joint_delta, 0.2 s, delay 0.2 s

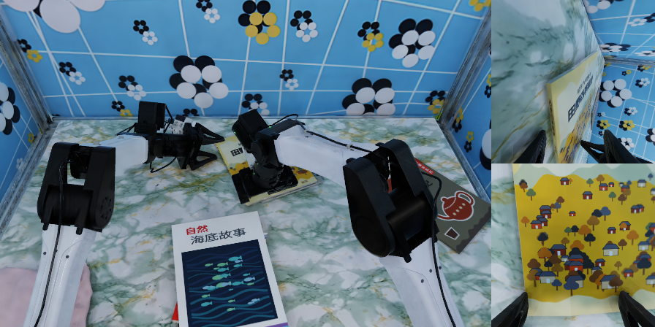R joints 33 138 112 -48 8 11, 459 -36 22, 31 4 -95, 34 -94 7, 87. L joints -8 153 117 -3 54 -57, 591 79 35, 31 -87 -38, 15 -35 92, 58. Camera -101 12 716, 68 -1 -73, -1 -100 0

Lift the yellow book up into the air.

R502523493481489505491 L499504504485499501501
